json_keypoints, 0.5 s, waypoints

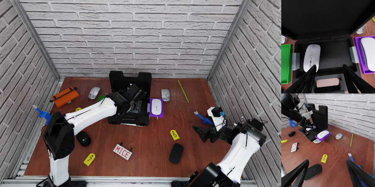R 236 -334 243, 72 56 -41, 61 -79 -1, 92. L 390 -1 155, 59 -8 -81, -15 -99 -1, 68. Camera -119 -43 881, 63 -1 -77, 0 -100 2
{"right": {"points": [149.6, -401.1, 292.2, 201.9, -289.7, 243.5, 270.0, -378.1, 242.3]}, "left": {"points": [319.3, 9.1, 251.6, 383.1, -44.2, 154.5, 396.4, 42.7, 155.4]}}

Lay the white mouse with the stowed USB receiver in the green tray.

{"right": {"points": [149.6, -401.1, 292.1, 201.7, -289.5, 243.5, 270.2, -378.3, 242.3]}, "left": {"points": [337.0, 76.3, 253.0, 383.9, 19.7, 148.2, 406.3, 106.1, 149.6]}}
